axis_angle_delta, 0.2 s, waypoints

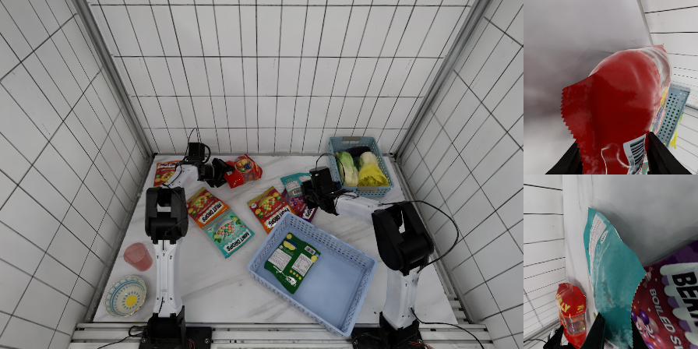R 495 -107 63, 68 25 -69, -65 -23 -72, 17. L 584 195 56, 46 -61 -65, 42 -50 76, 50. Camera -126 55 890, 65 0 -76, 0 -100 0

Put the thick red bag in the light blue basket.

right position: -0.6 -0.2 4.7; rotation: 0.22 0.07 -0.97 0.5; gripper: 0.0
left position: -0.2 0.0 5.3; rotation: 0.02 -0.86 -0.51 0.6; gripper: 0.8
